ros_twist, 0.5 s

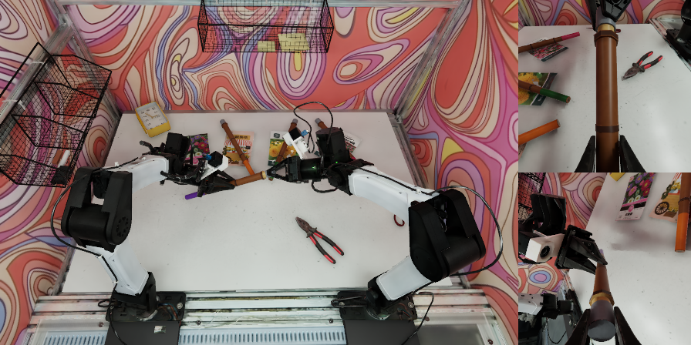R 315 -31 185, 18 90 -40, 43 -44 -79, 21. L 316 91 128, 0 -92 -39, -100 0 0, 19. Camera -144 14 854, 57 -1 -82, -1 -100 1

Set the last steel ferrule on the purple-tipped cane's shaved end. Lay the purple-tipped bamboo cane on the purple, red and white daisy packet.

right_twist: {linear: {x: 0.002, y: -0.002, z: 0.001}, angular: {x: 0.00, y: 0.00, z: 0.00}}
right_gripper: {position: 0.000}
left_twist: {linear: {x: 0.000, y: 0.000, z: 0.000}, angular: {x: 0.00, y: 0.00, z: 0.00}}
left_gripper: {position: 0.000}
